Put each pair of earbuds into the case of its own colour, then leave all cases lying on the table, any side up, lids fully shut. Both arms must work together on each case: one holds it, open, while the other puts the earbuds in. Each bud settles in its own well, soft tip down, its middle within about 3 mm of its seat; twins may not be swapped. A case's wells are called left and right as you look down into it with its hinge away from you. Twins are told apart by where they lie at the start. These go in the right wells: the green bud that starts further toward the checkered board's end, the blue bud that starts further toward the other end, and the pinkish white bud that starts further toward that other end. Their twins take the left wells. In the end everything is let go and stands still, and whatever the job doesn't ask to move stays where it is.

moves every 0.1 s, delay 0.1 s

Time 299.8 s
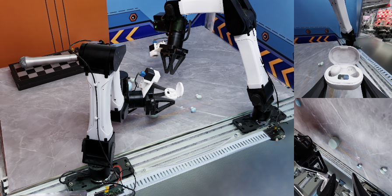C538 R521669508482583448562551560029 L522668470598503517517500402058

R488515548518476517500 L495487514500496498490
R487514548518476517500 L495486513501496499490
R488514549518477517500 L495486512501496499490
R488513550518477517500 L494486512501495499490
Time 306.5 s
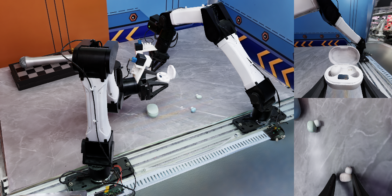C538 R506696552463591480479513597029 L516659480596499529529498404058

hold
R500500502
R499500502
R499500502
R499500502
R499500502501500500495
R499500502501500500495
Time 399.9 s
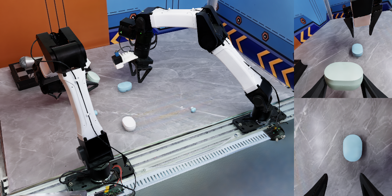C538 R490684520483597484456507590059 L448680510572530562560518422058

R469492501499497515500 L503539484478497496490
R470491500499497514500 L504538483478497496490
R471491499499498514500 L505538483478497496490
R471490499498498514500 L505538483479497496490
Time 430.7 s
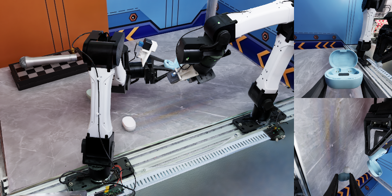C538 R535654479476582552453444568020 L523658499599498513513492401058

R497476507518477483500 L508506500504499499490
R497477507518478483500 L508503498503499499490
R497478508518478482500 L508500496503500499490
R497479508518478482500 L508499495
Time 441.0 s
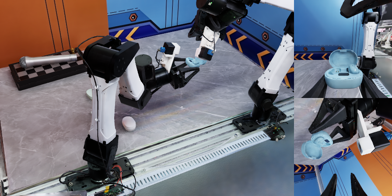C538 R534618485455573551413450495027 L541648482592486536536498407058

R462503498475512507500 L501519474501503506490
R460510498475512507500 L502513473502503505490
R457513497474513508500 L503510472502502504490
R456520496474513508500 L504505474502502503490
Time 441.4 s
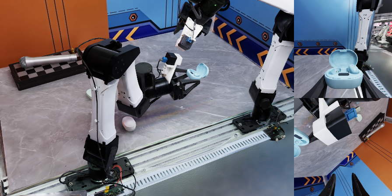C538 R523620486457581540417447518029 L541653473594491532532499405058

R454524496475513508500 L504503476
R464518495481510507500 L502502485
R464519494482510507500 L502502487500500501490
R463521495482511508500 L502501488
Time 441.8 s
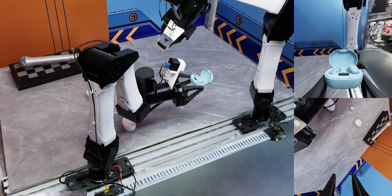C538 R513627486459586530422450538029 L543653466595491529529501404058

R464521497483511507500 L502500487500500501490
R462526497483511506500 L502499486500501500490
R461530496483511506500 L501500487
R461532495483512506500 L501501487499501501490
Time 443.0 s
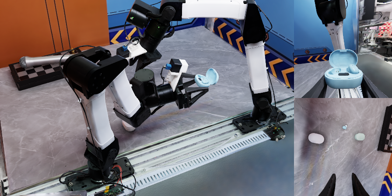C538 R487652484456590509444466576029 L544644454596483523524504403058

R470534497488509503500 L500502493497501502490
R469533497487510504500 L500502493497501502490
R464536496486512506500 L501502491496502502490
R470530496488509505500 L501505493496501502490
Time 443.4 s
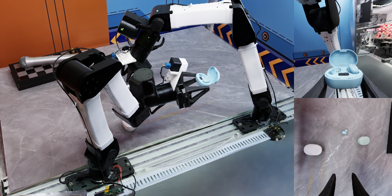C538 R479662484456590504452473583029 L544640451596481520521505402058

R469529497487510505500 L500505493496501502490
R467530496486510505500 L500505493496501502490
R462535497485512506500 L500502491496502502490
R469527498488509505500 L500502494496501502490
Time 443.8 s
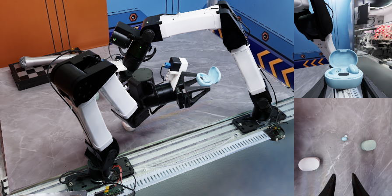C538 R472672483455589499461482590029 L544638448596479518519505402058

R470525497487509506500 L500503494496501502490
R469520498487509507500 L501505494496501502490
R467519498487510508500 L501506494496501502490
R470522498488509506500 L501506494496501502490
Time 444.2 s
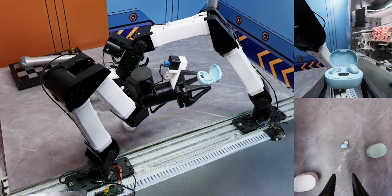C538 R465680482453588494469490595029 L544635445596477515517505402058

R478517498491506504500 L501507497496500503490
R480512497493504504500 L501508499496500503490
R482509497494503505500 L501509500496500504490
R483510496495502505500 L501510501496500504490
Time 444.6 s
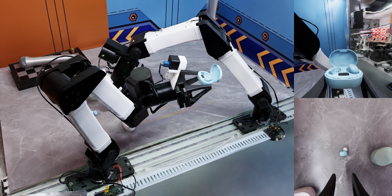C538 R461684482451587492475495597029 L544634443596477515516505401058

R485512495495501504500 L501510501496500503490
R486513495496501503500 L501509500496500503490
R487513494496501502500 L502509500496500503490
R486511494496501503500 L501509500497500503490
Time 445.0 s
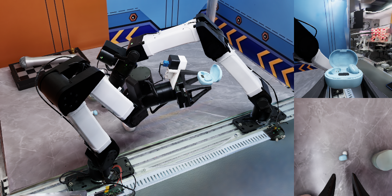C538 R459687481451586491477497597029 L544634443596477514516504401058

R487510494496500503500 L501509500497500503490
R489509495496500503500 L501509501497499503490
R490507495497500503500 L501509501497499503490
R491505495497499503500 L501510502497499503490
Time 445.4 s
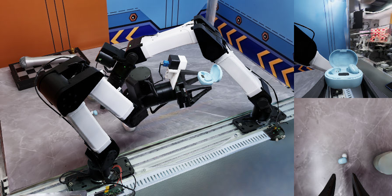C538 R458688481450586490478498598029 L544633442596477514516504401058

R492505496498499503500 L501510502497499503490
R492505496498499502500 L501507502498500502490
R492505496498499502500 L501505501
R494505496 L501503501
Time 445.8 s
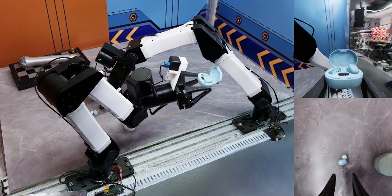C538 R457688481449585489478499597029 L544635443597479515516502401058

R497504497 L501502500
R498501497
hold
R501501499
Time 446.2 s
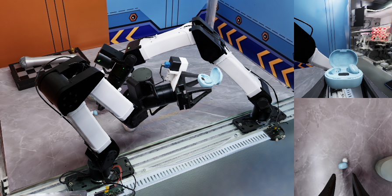C538 R456689481448585488477500597029 L544636443597480515516502401058

R501502499
R501502499
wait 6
R499504501
R498508500
R495511500
R493510499
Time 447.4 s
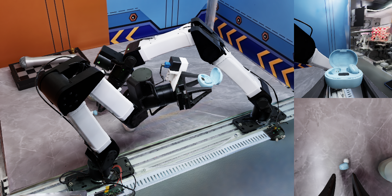C538 R456692480450585488477500597029 L544636443597480515516502401058

R492506499
R492500499
R491497500501500503500
R490498500501500503500
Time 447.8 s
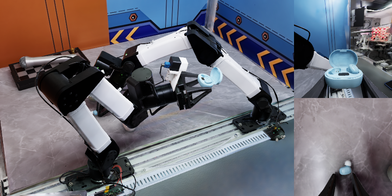C538 R455696479450586487477501597029 L544636443597479515516502401058

R489500501
R491501500
R494499501
R497500501
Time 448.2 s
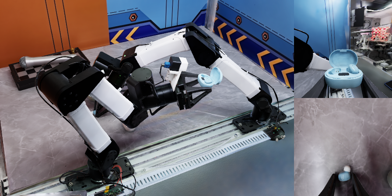C538 R453696479449585487477500597029 L544636443597479515516502401058

R498500501
R498500501
R498500501
R498500501
R498499501
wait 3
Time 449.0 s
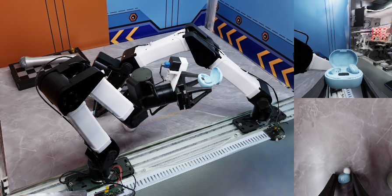C538 R452696479448585487477500597029 L544636443597479515516502401058

hold
R500500501500501500495
R500500501500500500495
R500500500500500500493
R500500500500500500493
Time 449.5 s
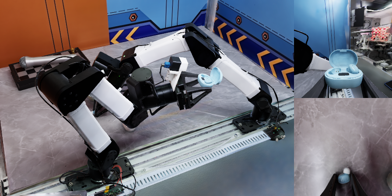C538 R452696479448585488477500597022 L544636443597479515516502401058

R500500500500500500493
R500500500500500500493
R500500500500500500493
R500500500500500500495
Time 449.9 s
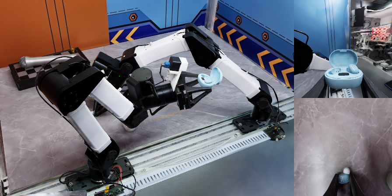C538 R452696479448585488477500597020 L544636443597479515516502401058

R500500500500500500495
R501493501500500500506 L499500502
R502486501 L499501503500499500490
R509473504503498499500 L497504506500498501490
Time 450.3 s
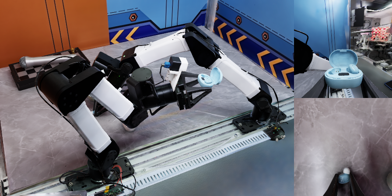C538 R452696479449585488477500597020 L544636443597480515516502401058

R516462508506496498500 L495506510499498501490
R519456510507495499500 L495508511499497502490
R524444511510493500500 L494511512499498502490
R526437511511491501500 L494512511499498502490
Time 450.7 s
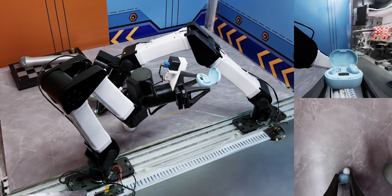C538 R456692480453588490474497596020 L544638446597481518518501402058

R532438512512490500500 L492514513499498503490
R537445513513489498500 L492514513499498503490
R541453514513489496500 L492514513500498503490
R543457515513490495500 L493515512500498503490
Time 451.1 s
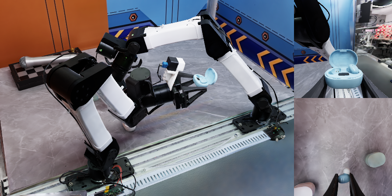C538 R463675482453588495464486592020 L542642451597484521521500402058

R543457514514490494500 L493515512500497503490
R543456514514490495500 L493514513500497502490
R543454513514489495500 L493513514500497502490
R544453512514489496500 L493514515501497503490
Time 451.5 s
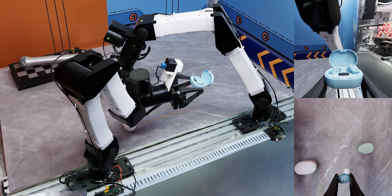C538 R472665485457590502455476586020 L540647456596488524524498403058

R544453511514489495500 L493511515501497503490
R544454511514489496500 L493509516502497502490
R544455510514489495500 L494508517502497502490
R544453510515489496500 L494507519502497502490
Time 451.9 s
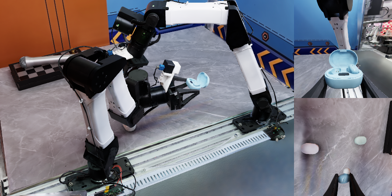C538 R482654486460591509445469578020 L538652460596492528528497404058

R544452510515489497500 L494504520503497501490
R544451509515489498500 L493503520503497501490
R545451508515489498500 L492504520502497501490
R546453507515489497500 L492503520502498501490
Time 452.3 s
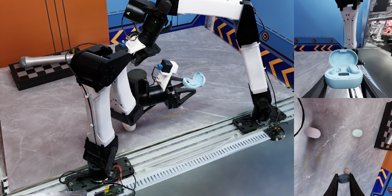C538 R492643489461591517438461567020 L536655467595495532532496405058

R548456506516488496500 L491502521502498500490
R549458505516488496500 L490501522502498500490
R548462504516488496500 L490501520
R550465505518488495500 L490497522502498499490
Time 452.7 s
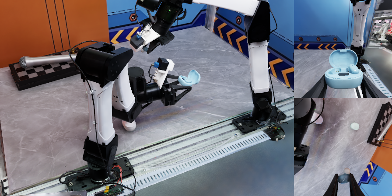C538 R502632490461588526431453555020 L533657474594495535535496406058

R553470506519487493500 L490496523501498499490
R545480505516490493500 L492495518
R544487507518490491500 L493493519501499498490
R543490508520490490500 L494493520500498498490
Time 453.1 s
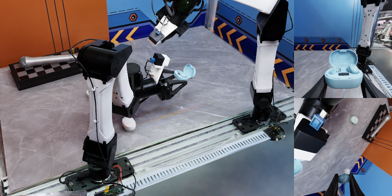C538 R514624491461585537423448537020 L530655481593493537537497407058

R542496509523489488500 L495490524500498497490
R540495511524489489500 L497485524501497496490
R535499513525490489500 L502482521502498496490
R529501514525491489500 L505480519502498495490
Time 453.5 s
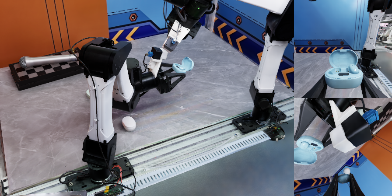C538 R522625492466581548415452520020 L530651486592489538538498408058

R519499512520494493500 L504486513501498497490
R515498512518495494500 L505488512500498497490
R513498511516495496500 L505489511500497497490
R514499510516495496500 L506488512500497496490
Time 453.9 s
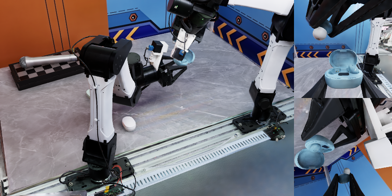C538 R526628495469574560410458506020 L531645490591484539539500408058

R514497508513496497500 L505490511499497497490
R512496508511497498500 L502494510499497498490
R512498507509498499500 L501495508499497498490
R513501507508499498500 L502496507499498498490
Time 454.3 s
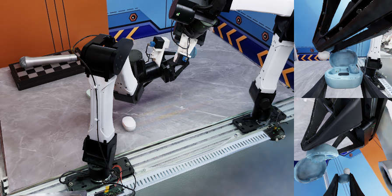C538 R527629496469570564408460500020 L532643491590482539540500408058

R514501506507499498500 L502496507
R513501506507499499500 L502496507
R513499505506499499500 L501497507
R511497504505499500500 L501499506
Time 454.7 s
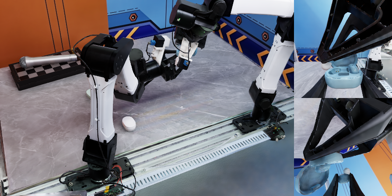C538 R528632496470568567408462498020 L533642492590481539540500408058

R510494504504499500500 L501500505
R510495504503499500500 L501501505
R511495503 L501501505
R511495503 L500501504
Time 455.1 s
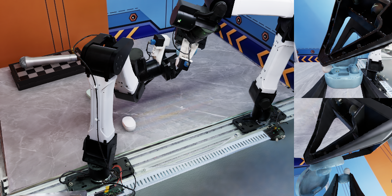C538 R528632497470567568408461497020 L533641492590481540540500408058

R509495503 L500502503
R506498502 L500502502
R504501501
R502503501
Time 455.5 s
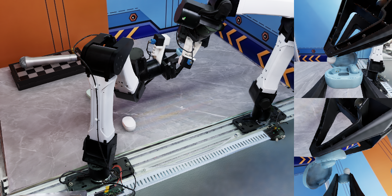C538 R530630497469566569408461496020 L533642493589482541541498409058

R501502500
hold
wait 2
R500501500501500501500
R500502500
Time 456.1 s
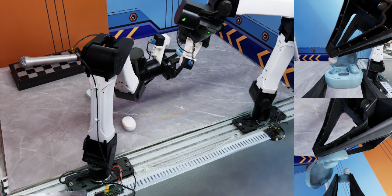C538 R531631497470566569408462496020 L533642493589482541541498409058

R501502500503499503500
R500500500504498506500
R500499500505497507500
R499498501505497508500
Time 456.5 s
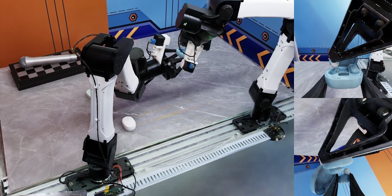C538 R533633497468563571408461492020 L533642493589482541541498409058

R497498500506497508500
R496498500506497508500
R495499500505498507500
R494499501504498506500
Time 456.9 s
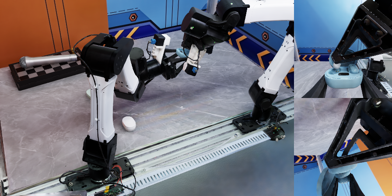C538 R533634497463558573410458488020 L533642493589482541541498409058

R493501500503499505500
R493503500502499504500
R494503499501500503500
R495500500
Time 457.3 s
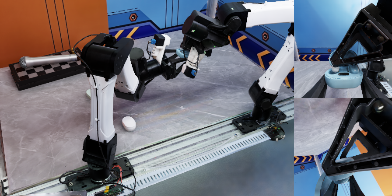C538 R532636497461555574411456486020 L533642493589482541541498409058

R497499500
R497499500
R497499500
R497499500
R497499500
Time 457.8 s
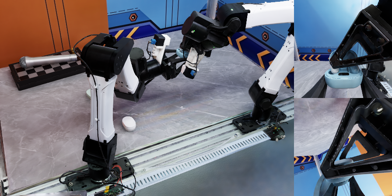C538 R532635497461555574412455486020 L533642493589482541541498409058

R498499500
hold
hold
hold
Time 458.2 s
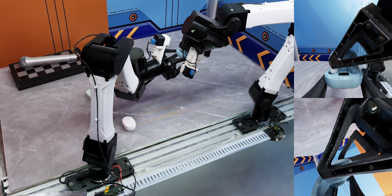C538 R531635497460554574412454486020 L533642493589482541541498409058

R500501500500499500514
R500501500500499500505
hold
R502501500499500499495
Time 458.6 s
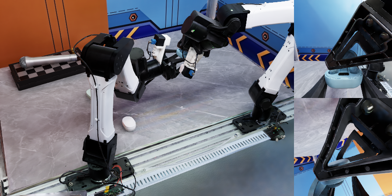C538 R531635497460554574412454486025 L533642493590482541541498409058

hold
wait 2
R503495496499500499500 L499498501
R506490492500500498500 L498497502
R508483489 L499496502502502500490
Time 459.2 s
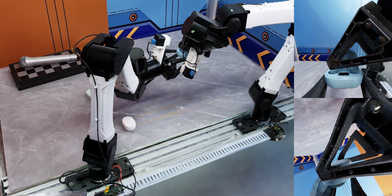C538 R532635497460555574412455485024 L533642493590482540541498409058

R509480488501501498500 L500496501502503500490
R509481490502502498500 L500498502501503500490
R508488495503503497500 L498502502
R508490497503503497500 L498505503498502501490
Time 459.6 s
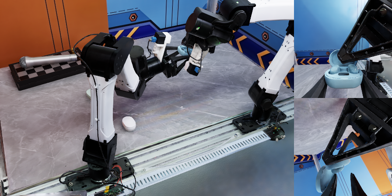C538 R534629492459556572411456484024 L534639493591479537538502407058

R507491498503503498500 L498506503497502501490
R505489497503503499500 L498505504497502501490
R504488496503503500500 L499506504497501501490
R504489497503503499500 L499505503
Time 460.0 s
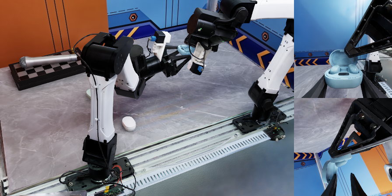C538 R535627491462556573410458485024 L534639493591479535536502407058

R504489497504502499500 L499504503498501501490
R504490498504502499500 L499504503
R503492499503502500500 L499504503
R501493501503502500500 L499506503
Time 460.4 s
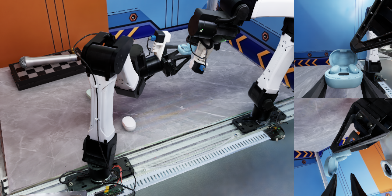C538 R536625489463556574410460485024 L534638493592479534535502406058

R500495501503502501500 L499506503
R499495501503502501500 L499506503
R498495501503501501500 L499504503
R498495501 L500503502
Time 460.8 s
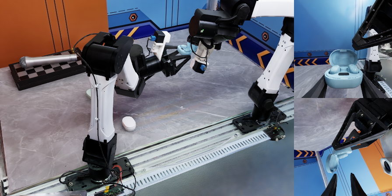C538 R537625489463556574409460486024 L534639493592480534535501406058

R498496501 L500502501
R499497500
hold
hold
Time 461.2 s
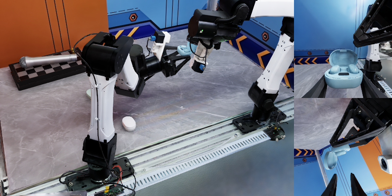C538 R537624489463554576410460485024 L534640494592481534535500406058

hold
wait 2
R495508509498498495495
R491516519496496489495
R486523525494493485493
